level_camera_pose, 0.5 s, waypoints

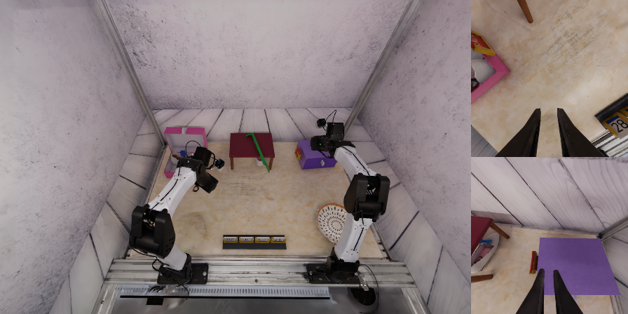R 402 705 711, -6 62 78, 100 -2 9, 13. L -130 750 471, 18 95 27, 77 3 -63, 23. Camera 902, -2 76 65, 100 2 0
R600676428494562578600498509013 L468688368518595527577503437023

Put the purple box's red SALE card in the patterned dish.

R595685426495579561600501507013 L479689356522595522564503423022
